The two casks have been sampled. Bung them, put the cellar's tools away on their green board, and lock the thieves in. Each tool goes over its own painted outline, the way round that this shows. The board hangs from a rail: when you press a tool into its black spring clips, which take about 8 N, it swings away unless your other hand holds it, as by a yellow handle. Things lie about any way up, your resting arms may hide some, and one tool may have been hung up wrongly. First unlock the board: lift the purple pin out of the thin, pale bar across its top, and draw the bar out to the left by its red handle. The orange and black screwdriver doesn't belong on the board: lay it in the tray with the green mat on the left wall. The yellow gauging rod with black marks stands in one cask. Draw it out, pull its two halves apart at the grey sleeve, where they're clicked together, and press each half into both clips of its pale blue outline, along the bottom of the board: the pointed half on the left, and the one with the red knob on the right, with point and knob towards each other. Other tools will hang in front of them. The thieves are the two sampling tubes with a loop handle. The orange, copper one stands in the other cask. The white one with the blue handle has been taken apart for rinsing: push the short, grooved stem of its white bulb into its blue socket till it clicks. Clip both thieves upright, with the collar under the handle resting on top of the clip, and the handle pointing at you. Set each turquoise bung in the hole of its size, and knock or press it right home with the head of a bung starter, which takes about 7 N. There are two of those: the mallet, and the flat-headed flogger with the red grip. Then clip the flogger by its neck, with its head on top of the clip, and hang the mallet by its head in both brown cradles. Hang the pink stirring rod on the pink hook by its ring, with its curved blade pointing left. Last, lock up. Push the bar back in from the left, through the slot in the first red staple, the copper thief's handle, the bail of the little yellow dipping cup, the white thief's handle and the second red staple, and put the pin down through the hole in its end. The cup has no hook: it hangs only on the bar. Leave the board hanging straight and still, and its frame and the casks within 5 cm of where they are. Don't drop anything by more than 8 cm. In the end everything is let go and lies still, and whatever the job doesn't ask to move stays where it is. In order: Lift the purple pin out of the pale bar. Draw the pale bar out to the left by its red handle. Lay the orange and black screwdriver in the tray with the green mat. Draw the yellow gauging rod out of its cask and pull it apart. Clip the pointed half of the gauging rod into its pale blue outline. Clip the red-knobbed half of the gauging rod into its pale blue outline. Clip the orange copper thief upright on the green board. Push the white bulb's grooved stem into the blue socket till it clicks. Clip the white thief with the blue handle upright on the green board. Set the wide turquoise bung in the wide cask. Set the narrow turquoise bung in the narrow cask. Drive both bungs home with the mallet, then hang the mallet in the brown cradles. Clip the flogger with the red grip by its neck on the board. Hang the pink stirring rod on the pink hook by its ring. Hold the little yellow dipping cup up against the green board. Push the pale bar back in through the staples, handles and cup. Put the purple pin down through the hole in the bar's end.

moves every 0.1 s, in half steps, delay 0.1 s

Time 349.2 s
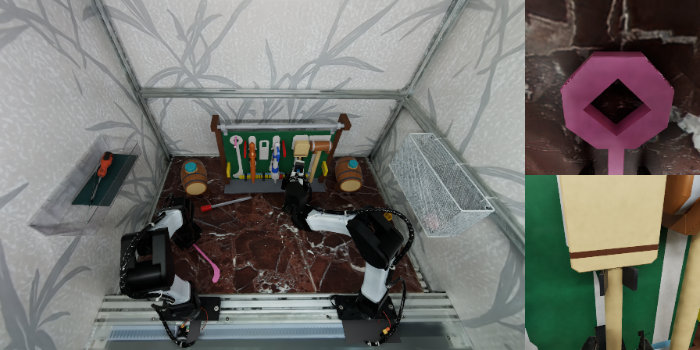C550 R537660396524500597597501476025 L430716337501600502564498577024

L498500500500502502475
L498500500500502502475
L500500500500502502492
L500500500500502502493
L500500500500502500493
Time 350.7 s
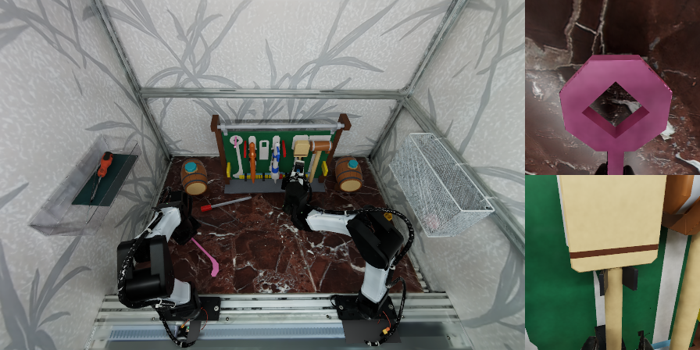C550 R537660396524500597597501476025 L428707342497599511565493575007

L526452485520514513493
L534454502527516514493
L538448521535516516493
L540432550544514516493
L542420569550510515493
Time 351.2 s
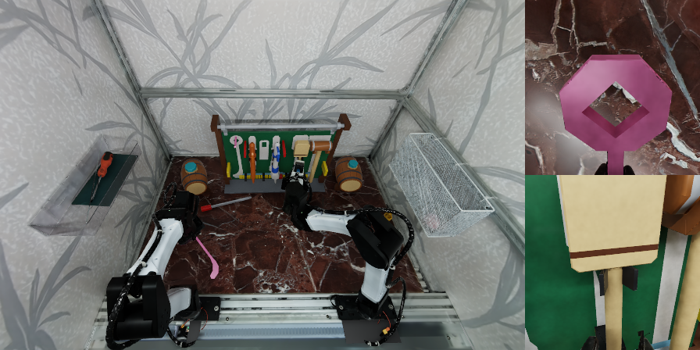C550 R537660396524500597597501476025 L434696341490596528575489565007

L545410580554508514493
L549396591560508514493
L550392597560506514493
L549396599557504513493
L538412587547502509493
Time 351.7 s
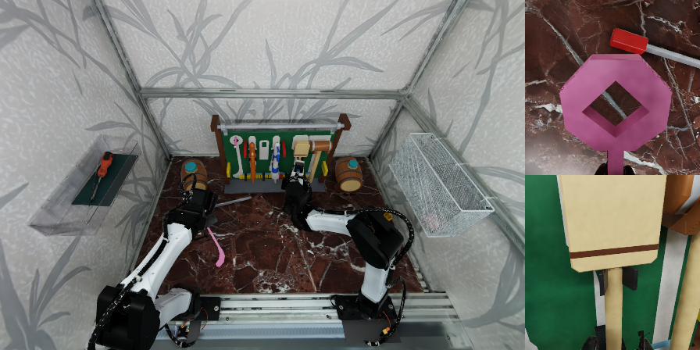C550 R537660396524500597597501476025 L445685351485584552585484550007

L543412584547502509493
L549404583553506510493
L562388588559510511493
L563376592563510512493
L563370592565510513493
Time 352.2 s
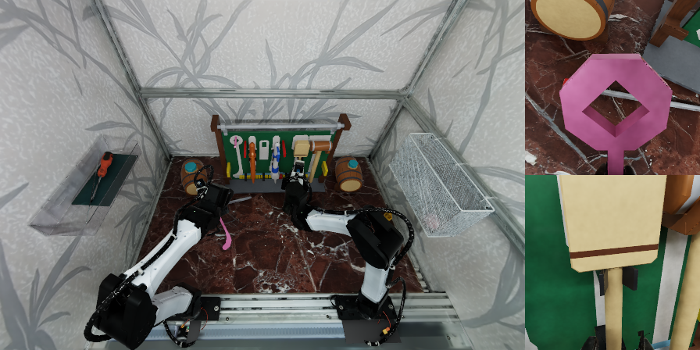C550 R537660396524500597597501476025 L455675362483569570590483539007

L562368590565512513493
L561366586565512513493
L559362581567514513493
L557382574562516514493
L552402569560516516493
